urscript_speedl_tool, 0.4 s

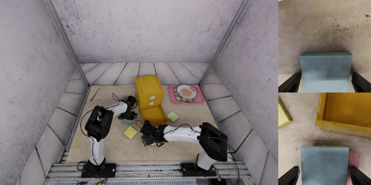R 82 847 316, -12 94 31, 92 -1 38, 86. L -84 867 478, 2 99 15, 99 1 -17, 86. Camera 884, 0 75 66, 100 0 0

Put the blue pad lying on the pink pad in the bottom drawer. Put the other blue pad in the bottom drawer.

speedl(in_tool([0.002, -0.001, -0.001, 0.00, 0.01, 0.01]), a=5) # right
rq_move(108) # right
speedl(in_tool([0.000, 0.000, 0.000, 0.00, 0.00, 0.00]), a=5) # left
rq_move(108) # left
